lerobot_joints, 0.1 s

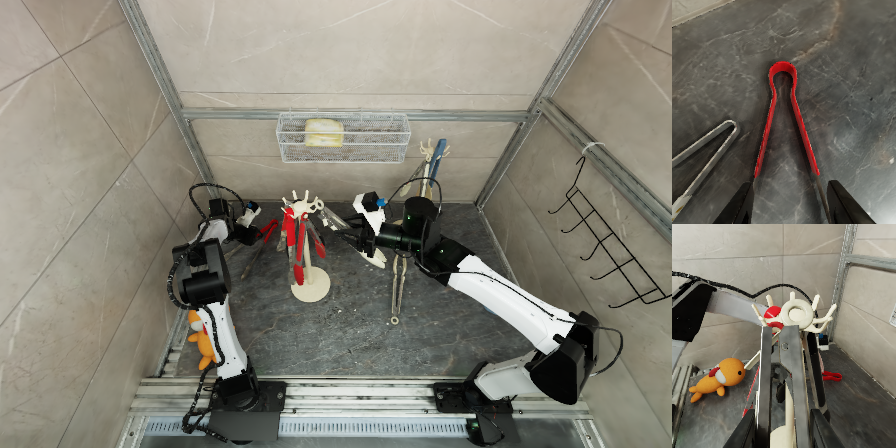R joints 40 84 77 -2 -31 -5, 297 56 382, 32 94 -14, 95 -32 1, 35. L joints 17 125 94 -30 28 39, 522 379 66, 54 -33 -78, -50 -87 2, 49. Camera -114 72 885, 64 0 -77, 1 -100 1
{"right_j1.pos": 40.3, "right_j2.pos": 84.2, "right_j3.pos": 76.9, "right_j4.pos": -2.0, "right_j5.pos": -30.9, "right_j6.pos": -5.5, "right_grip.pos": 37, "left_j1.pos": 16.7, "left_j2.pos": 125.4, "left_j3.pos": 93.8, "left_j4.pos": -30.3, "left_j5.pos": 27.7, "left_j6.pos": 39.0, "left_grip.pos": 52}

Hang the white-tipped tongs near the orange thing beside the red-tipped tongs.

{"right_j1.pos": 40.3, "right_j2.pos": 84.6, "right_j3.pos": 76.5, "right_j4.pos": -2.0, "right_j5.pos": -30.8, "right_j6.pos": -5.3, "right_grip.pos": 0, "left_j1.pos": 16.7, "left_j2.pos": 125.4, "left_j3.pos": 93.8, "left_j4.pos": -30.3, "left_j5.pos": 27.7, "left_j6.pos": 39.0, "left_grip.pos": 53}
